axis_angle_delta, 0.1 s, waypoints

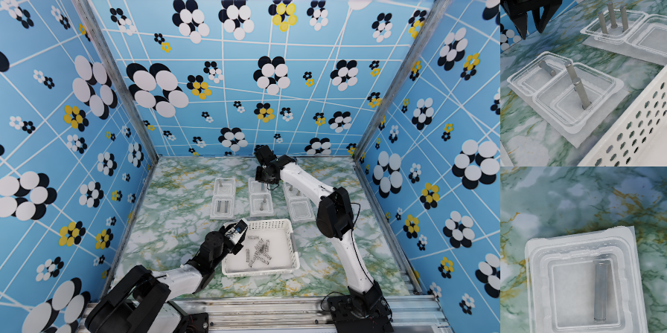R 519 -49 109, 48 7 -87, -16 -97 -17, 25. L 282 71 123, 72 -63 -30, -70 -66 -28, 31. Camera -74 84 878, 66 -7 -75, -10 -99 1

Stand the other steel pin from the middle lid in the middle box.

right position: -1.0 -0.3 -2.0; rotation: -0.61 0.78 -0.11 4.8; gripper: 2.5
left position: 0.0 0.2 1.2; rotation: -0.41 -0.91 -0.09 2.2; gripper: 3.1
